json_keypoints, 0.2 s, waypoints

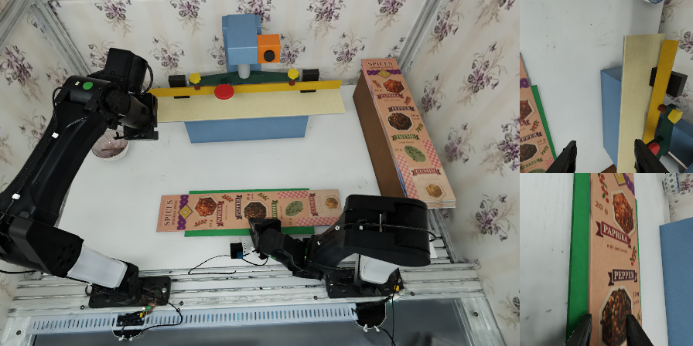R 165 -17 32, 67 54 -51, 62 -2 79, 28. L 348 220 275, 50 -1 -86, 86 0 50, 48. Camera -145 -25 840, 52 -2 -86, -4 -100 0
{"right": {"points": [84.4, -81.5, 93.6, 150.1, -16.4, 13.4, 179.8, -17.4, 51.5]}, "left": {"points": [287.8, 221.6, 379.1, 377.8, 220.2, 292.7, 318.6, 220.0, 258.2]}}

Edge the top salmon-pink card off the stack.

{"right": {"points": [65.2, -84.5, 88.7, 131.9, -20.9, 7.9, 162.0, -22.1, 47.0]}, "left": {"points": [287.8, 221.2, 379.0, 377.7, 220.4, 292.4, 318.4, 219.9, 258.0]}}
